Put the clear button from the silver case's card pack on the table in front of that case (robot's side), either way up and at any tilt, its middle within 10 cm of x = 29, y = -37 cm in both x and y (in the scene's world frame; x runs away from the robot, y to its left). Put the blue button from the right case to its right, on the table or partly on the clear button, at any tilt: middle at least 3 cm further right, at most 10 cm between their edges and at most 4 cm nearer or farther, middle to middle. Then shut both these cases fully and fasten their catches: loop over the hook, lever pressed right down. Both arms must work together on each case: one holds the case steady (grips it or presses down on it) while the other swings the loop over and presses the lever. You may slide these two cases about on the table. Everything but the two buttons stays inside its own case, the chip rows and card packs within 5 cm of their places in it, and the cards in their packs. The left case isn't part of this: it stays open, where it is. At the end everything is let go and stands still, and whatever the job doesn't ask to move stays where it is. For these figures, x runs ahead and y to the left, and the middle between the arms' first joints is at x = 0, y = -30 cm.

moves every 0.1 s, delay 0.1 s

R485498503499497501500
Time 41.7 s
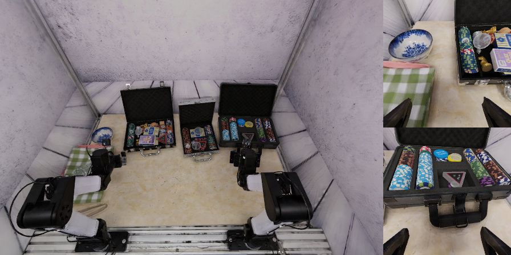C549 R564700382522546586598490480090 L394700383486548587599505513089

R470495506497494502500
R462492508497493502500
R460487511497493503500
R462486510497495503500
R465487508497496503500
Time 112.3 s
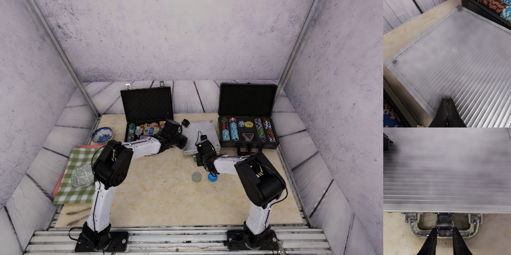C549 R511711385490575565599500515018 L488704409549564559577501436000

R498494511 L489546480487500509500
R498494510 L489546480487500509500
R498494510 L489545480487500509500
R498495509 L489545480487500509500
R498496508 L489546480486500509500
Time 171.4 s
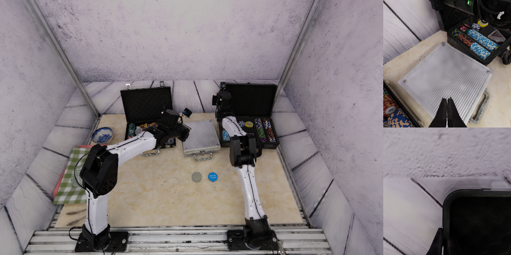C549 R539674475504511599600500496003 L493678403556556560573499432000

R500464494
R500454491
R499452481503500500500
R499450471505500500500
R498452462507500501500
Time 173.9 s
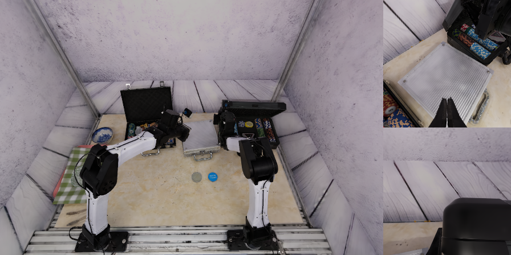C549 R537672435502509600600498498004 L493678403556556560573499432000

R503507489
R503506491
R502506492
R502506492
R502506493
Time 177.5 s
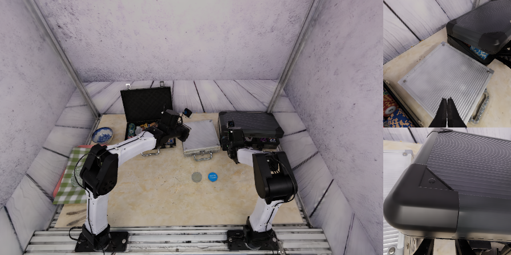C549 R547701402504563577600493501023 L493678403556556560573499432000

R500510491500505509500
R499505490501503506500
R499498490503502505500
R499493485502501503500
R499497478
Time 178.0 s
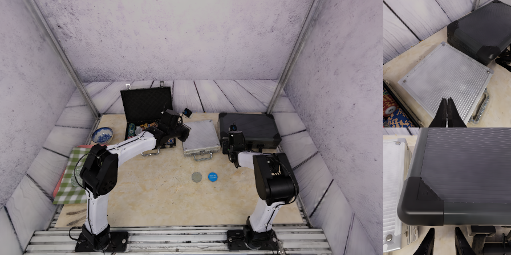C549 R548703398504564577600498496023 L493678403556556560573499432000

R506501470496500502500
R514506463493500502500
R525510465491500502514
R535515470490500501514
R532518476490498501508
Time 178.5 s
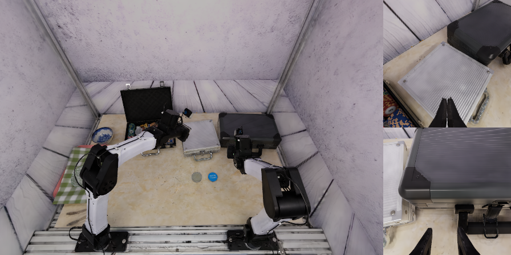C549 R556699388506564577600500492037 L493678403556556560573499432000

R526521479490496501508 L515502502501502498500
R521519481491494502508 L530505504502503497500
R521517482492494502500 L543507506504504496500
R513515485493495502500 L538501505504504495500
R510515487494494502500 L538495505505503494500
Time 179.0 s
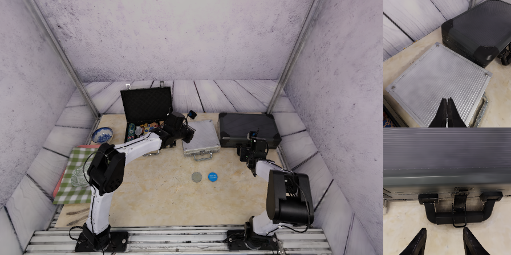C549 R570701384508568573600499490044 L503684403559556558570499429000

R509515488494494502500 L539490509506503493500
R513515489494495502500 L546489512507503492500
R511515490494496502500 L536493509506503494500
R501514492494496503500 L537497505505503494500
R495513494495495503500 L539497506505503494500
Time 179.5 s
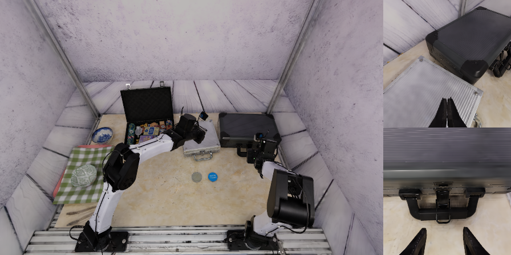C549 R576702382507569572600498492044 L516686405565550557567499425000

R493513495495496503500 L543495509506503493500
R494512496495497503500 L536495507505503494500
R495512496495497503500 L531497504503503495500
R495512496495497503500 L526495505503502495500
R496510497496498503500 L525493505503502495500
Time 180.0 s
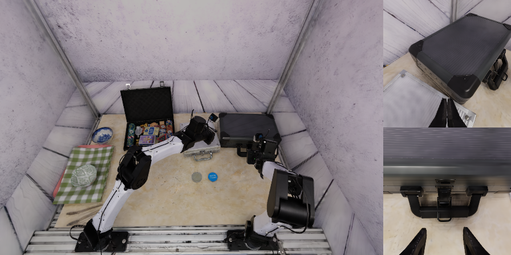C549 R575703381504571571600499495044 L530687408570543557564499423000

R498507498497499502500 L522496503502502496500
R499503500 L519498501501502497500
L516499500
L513500500500501499500
L512501500
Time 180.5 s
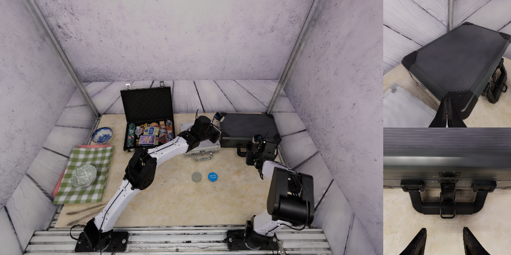C549 R574705381502573569600501496044 L536686410572539557562500422000

L511502499500501499500
L512503498
L509503498
L507501499
L504500498
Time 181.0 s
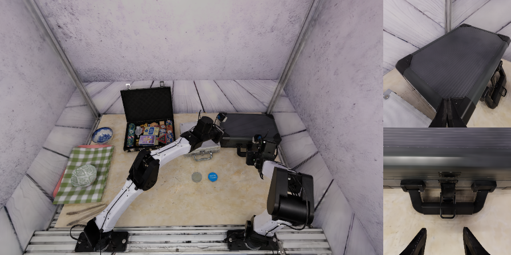C549 R574705381502573569600501496044 L539687410573538557561500421000

L503499499
L503498499
L503499499
L502499499
L502501498
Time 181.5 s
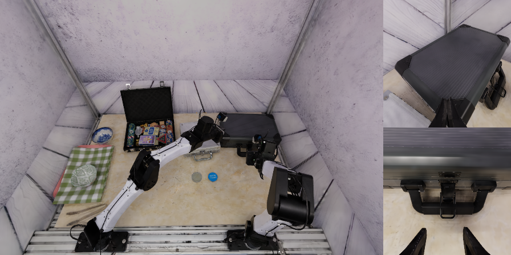C549 R574705381502573569600501496044 L540686410573538557561499421000

L501502499
hold
hold
hold
hold
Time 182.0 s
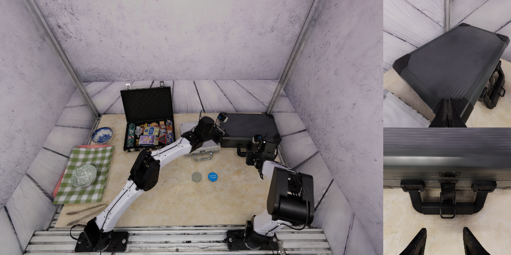C549 R574705381502573569600501496044 L540687409573539556561499421000

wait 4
R503510506 L502509501
R506520511499499500500 L504520501
R506525513497499500500 L503528500500501501500
R505522513 L501531498499501502500
R502512512500499499500 L498530495
R501509512500499499500 L496528494499501502500
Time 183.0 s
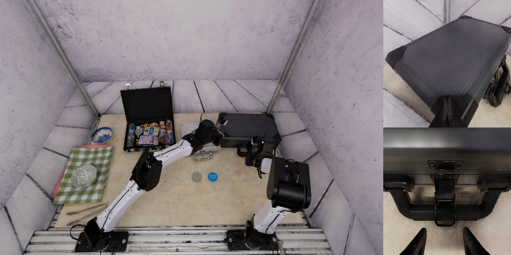C549 R576715384502576565600502496044 L541694410573539556561499421000

R501507509 L494532493497501504500
R501505506 L491538491494500507500
R500504502 L489542490492500509500
R499502501 L489543490492500510500
R499502501 L488546489491500511500
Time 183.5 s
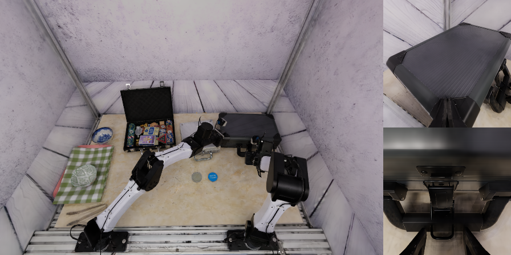C549 R577717386502576565600502496044 L541694410575532558561500421000

R499503500 L488549488490500512500
R499503500 L487552488489500513500
R499503500 L487555487488500514500
R499503500 L486558486487501514500
R499502500 L486560486487501515500
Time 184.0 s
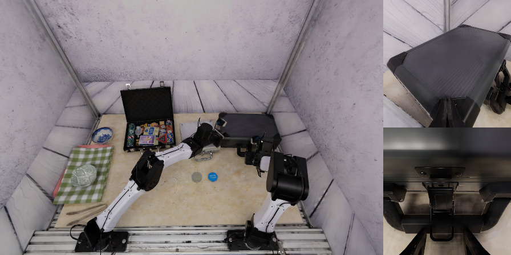C549 R577717387502576565600501496044 L541694410576530558561500421000

R499502500 L486559486487500514500
L486558487487500515500
L486558487487500515500
L486558487487500515500
L486559487487500515500
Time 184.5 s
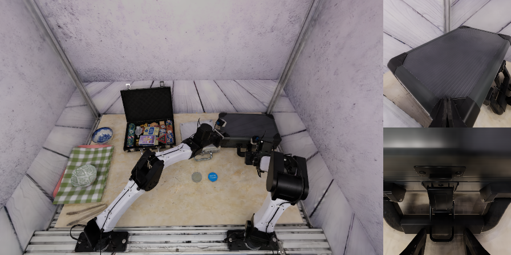C549 R577717387502576565600501496044 L541694410576529558561500421000

L486559486487500515500
L486558486487500515500
L486559486486501515500
L486559486486501516500
R499501500500500500495 L486559486486500516500
R499501500500500500495 L486559487486500516500
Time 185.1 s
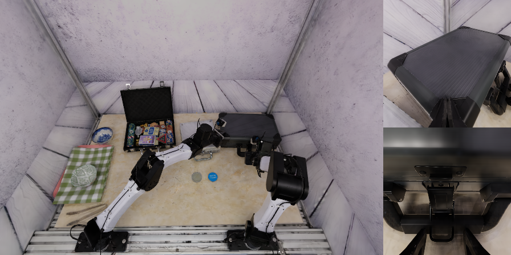C549 R577717387503576565600500496043 L541694410576528559561500421000

R499501500500500500495 L486559487486500516500
R498501500500499501495 L486559486486500516500
R499501500500499501495 L486559487486500516500
R499501499500500501495 L486559486486500516500
R500499498500500501495 L486559486486501516500
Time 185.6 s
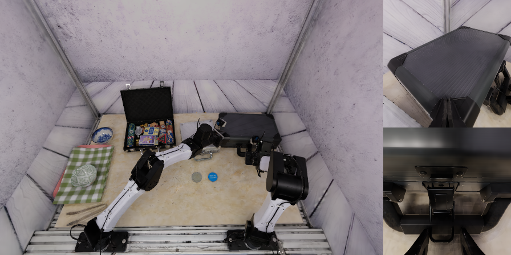C549 R577717387503576565600500496036 L541694410576528559561500421000

R500499498500500501495 L487559486486501516500
R501500498500500500495 L486559486486501516500
R502500498500501500495 L486558487486500516500
R502500498500501500495 L486558487486500516500
R502500498500501500495 L486558487486500516500
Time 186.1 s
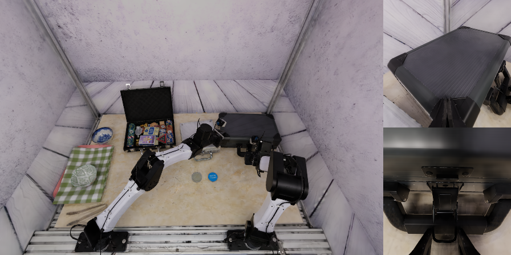C549 R576717387501576565600501497029 L541694410576528559561500421000

R503500498500501500495 L486559487486500516500
R502500498500501500495 L486558487486500516500
R501500498500501500509 L486558487486500516500
R500493495 L486559486486501516500
R500486491 L486558486486501516500
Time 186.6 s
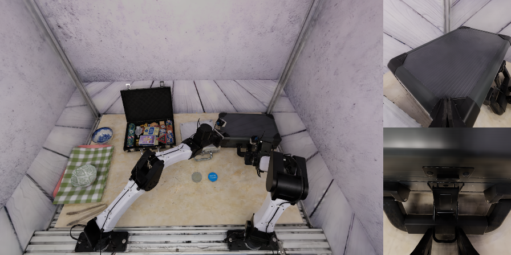C549 R576717387501576565600501497028 L541694410576528559561500421000

R500480488 L486559486486500516500
R499474486 L486558487486500516500
R500471489 L486559487486500516500
R500470492 L486559487486500516500
R500471497 L486559487486500516500
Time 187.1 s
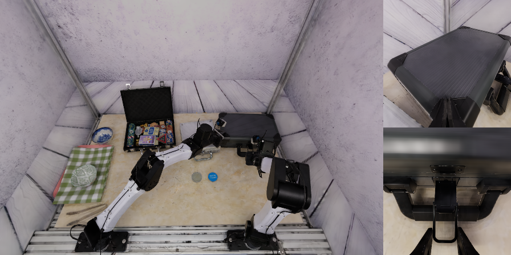C549 R576710383502575566600501496029 L541694410576528559561500421000

R501472499 L486558486486500516500
R501469504 L486559486486501516500
R501465510 L487559486486501516500
R501464516 L486559486486501516500
R502463522504500499500 L486558487486500516500
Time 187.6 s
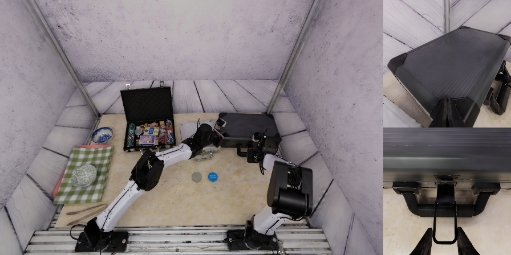C549 R576706383501579561600502496029 L541694410576528559561500421000

R504464529506500499500 L486559487486500516500
R504467534508500498500 L486558487486500516500
R505471534509500498500 L486558487486500516500
R505473537511500497500 L486559487486500516500
R505473537512499497500 L486559486486500516500
